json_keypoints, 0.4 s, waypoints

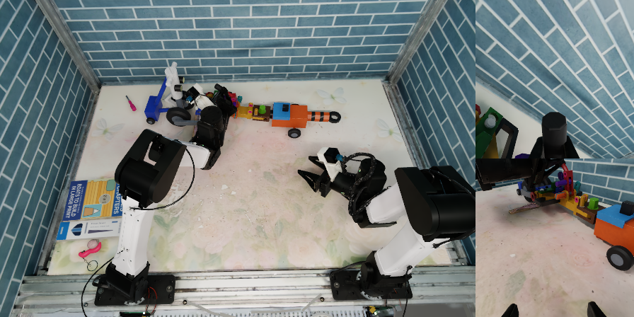R 318 -172 80, 63 74 -22, 76 -65 0, 55. L 554 75 149, 99 -13 1, -9 -63 77, 16. Camera -100 31 833, 51 0 -86, -2 -100 -1
{"right": {"points": [242.3, -261.3, 105.9, 289.9, -148.1, 79.5, 346.7, -196.5, 79.7]}, "left": {"points": [435.1, 89.7, 147.9, 552.6, 63.4, 162.9, 555.7, 86.1, 135.1]}}

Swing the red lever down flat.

{"right": {"points": [242.3, -261.3, 105.9, 289.8, -147.9, 79.7, 346.8, -196.4, 80.0]}, "left": {"points": [433.7, 78.3, 151.3, 552.0, 56.7, 157.7, 553.8, 72.0, 144.7]}}
